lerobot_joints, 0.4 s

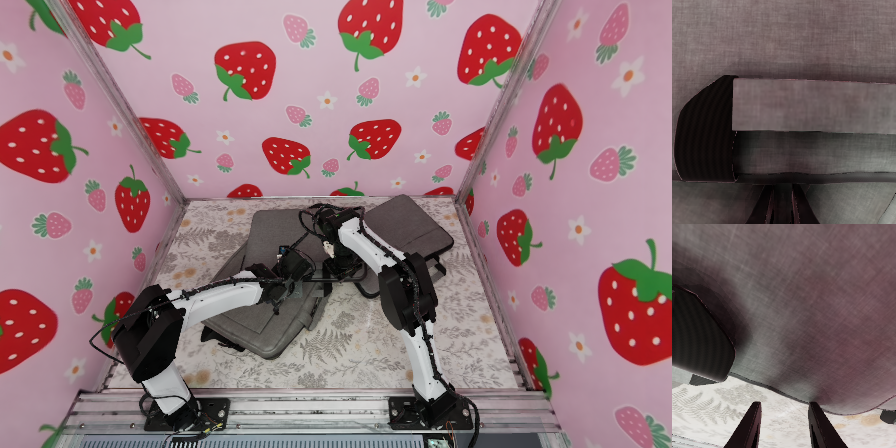R joints 31 124 108 -79 0 -1, 345 -102 81, -7 -4 -100, 52 -85 -1, 36. L joints -44 104 68 -34 -21 -42, 329 74 62, 49 2 -87, 3 -100 -1, 12. Camera -92 -88 879, 63 1 -78, 0 -100 -2
{"right_j1.pos": 31.3, "right_j2.pos": 124.0, "right_j3.pos": 108.2, "right_j4.pos": -79.0, "right_j5.pos": 0.2, "right_j6.pos": -1.0, "right_grip.pos": 39, "left_j1.pos": -43.8, "left_j2.pos": 103.6, "left_j3.pos": 68.3, "left_j4.pos": -34.0, "left_j5.pos": -21.1, "left_j6.pos": -41.8, "left_grip.pos": 13}

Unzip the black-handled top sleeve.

{"right_j1.pos": 31.7, "right_j2.pos": 119.9, "right_j3.pos": 109.8, "right_j4.pos": -75.9, "right_j5.pos": 0.5, "right_j6.pos": -0.3, "right_grip.pos": 39, "left_j1.pos": -47.5, "left_j2.pos": 97.5, "left_j3.pos": 62.3, "left_j4.pos": -39.1, "left_j5.pos": -21.1, "left_j6.pos": -47.3, "left_grip.pos": 0}
